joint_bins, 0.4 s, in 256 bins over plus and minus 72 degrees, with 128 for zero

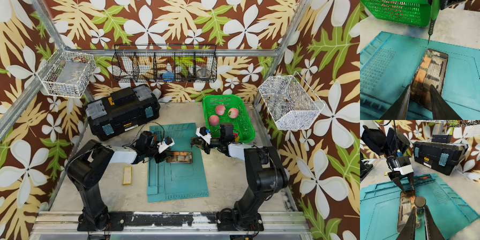R joints 7 98 45 12 -62 -40, 345 -112 122, 24 92 -31, 97 -24 3, 12. L joints -31 108 47 17 31 26, 328 13 40, 28 -75 -60, -94 -35 0, 39. Camera -124 -43 886, 63 0 -78, 0 -100 0

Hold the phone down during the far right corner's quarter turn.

128 128 128 128 128 128 0 128 128 128 128 128 128 108
